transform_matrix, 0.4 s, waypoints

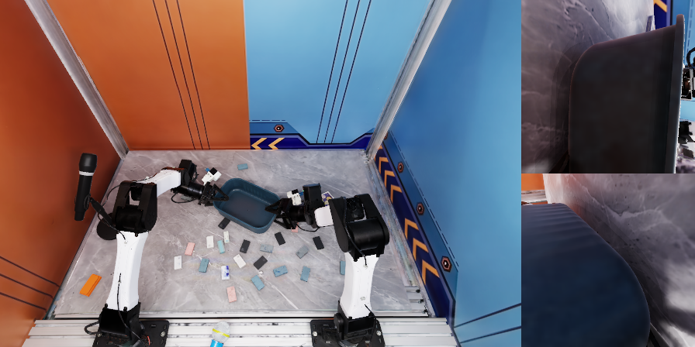R 386 -104 38, 27 85 -45, -23 -39 -89, 53. L 452 83 34, -10 -90 -42, -24 -39 89, 50. Camera -126 -65 872, 65 0 -76, 0 -100 -1
right matrix: 0.933 -0.234 0.273 0.386 -0.348 -0.393 0.851 -0.104 -0.092 -0.889 -0.448 0.038; gripper: 0.053
left matrix: 0.967 -0.236 -0.095 0.452 -0.183 -0.387 -0.904 0.083 0.177 0.891 -0.417 0.034; gripper: 0.050

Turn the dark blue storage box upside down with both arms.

right matrix: 0.919 0.154 0.362 0.409 -0.272 -0.419 0.867 -0.106 0.285 -0.895 -0.343 0.107; gripper: 0.051
left matrix: 0.848 -0.530 -0.016 0.466 -0.182 -0.263 -0.948 0.082 0.498 0.806 -0.319 0.106; gripper: 0.048
